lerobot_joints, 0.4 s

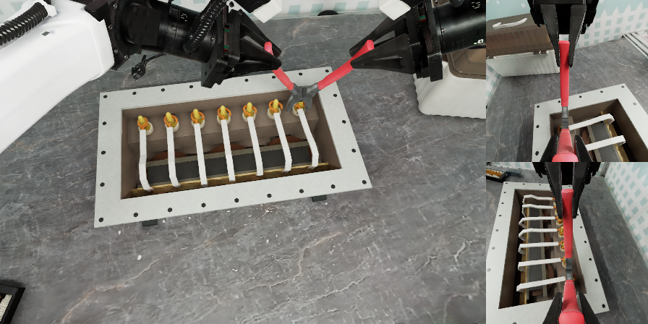R joints -1 108 99 -64 -56 -82, 402 -168 236, 16 83 -54, 98 -8 16, 15. L joints -26 120 106 -30 58 52, 412 -45 232, -1 -92 -39, -98 9 -17, 15. Camera 102 23 565, 42 -5 -91, -9 -100 1
{"right_j1.pos": -0.6, "right_j2.pos": 108.4, "right_j3.pos": 98.8, "right_j4.pos": -64.3, "right_j5.pos": -56.1, "right_j6.pos": -82.5, "right_grip.pos": 16, "left_j1.pos": -26.0, "left_j2.pos": 120.5, "left_j3.pos": 105.5, "left_j4.pos": -29.7, "left_j5.pos": 57.8, "left_j6.pos": 51.7, "left_grip.pos": 16}

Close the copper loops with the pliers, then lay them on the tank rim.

{"right_j1.pos": 3.4, "right_j2.pos": 108.1, "right_j3.pos": 98.6, "right_j4.pos": -62.2, "right_j5.pos": -57.9, "right_j6.pos": -80.4, "right_grip.pos": 0, "left_j1.pos": -29.4, "left_j2.pos": 121.5, "left_j3.pos": 108.0, "left_j4.pos": -29.1, "left_j5.pos": 58.0, "left_j6.pos": 51.8, "left_grip.pos": 0}
